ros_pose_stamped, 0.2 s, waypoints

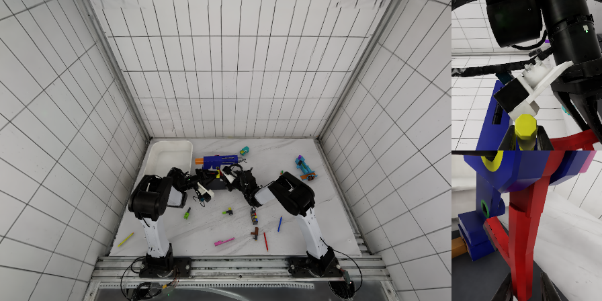R 418 78 61, 63 74 -23, 78 -60 19, 23. L 359 107 151, 35 -94 0, 0 0 -100, 15. Camera -120 61 893, 65 0 -76, 0 -100 0
right_pose: {position: {x: 0.4181, y: 0.0777, z: 0.0607}, orientation: {x: -0.678, y: -0.397, z: -0.585, w: 0.203}}
right_gripper: {position: 0.0230}
left_pose: {position: {x: 0.3594, y: 0.1071, z: 0.1512}, orientation: {x: -0.125, y: 0.695, z: -0.697, w: 0.127}}
left_gripper: {position: 0.0151}

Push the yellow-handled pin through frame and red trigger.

right_pose: {position: {x: 0.4174, y: 0.0770, z: 0.0576}, orientation: {x: -0.681, y: -0.396, z: -0.583, w: 0.200}}
right_gripper: {position: 0.0229}
left_pose: {position: {x: 0.3733, y: 0.1082, z: 0.1512}, orientation: {x: -0.125, y: 0.695, z: -0.697, w: 0.126}}
left_gripper: {position: 0.0000}
